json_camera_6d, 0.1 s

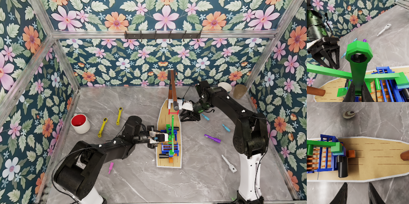R 156 82 950, -64 49 59, 6 -73 68, 33. L 63 160 842, 94 2 34, 2 99 -13, 11. Camera 900, 0 -63 -78
{"right": {"position": [0.156, 0.082, 0.950], "rotation": [-0.765, -0.466, -0.444, 0.055, -0.735, 0.676], "gripper": 0.033}, "left": {"position": [0.063, 0.160, 0.842], "rotation": [0.335, -0.127, -0.934, 0.025, 0.992, -0.126], "gripper": 0.011}}

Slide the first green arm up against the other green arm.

{"right": {"position": [0.156, 0.082, 0.950], "rotation": [-0.765, -0.467, -0.443, 0.055, -0.734, 0.677], "gripper": 0.033}, "left": {"position": [0.062, 0.162, 0.840], "rotation": [0.337, -0.135, -0.932, 0.028, 0.991, -0.133], "gripper": 0.000}}
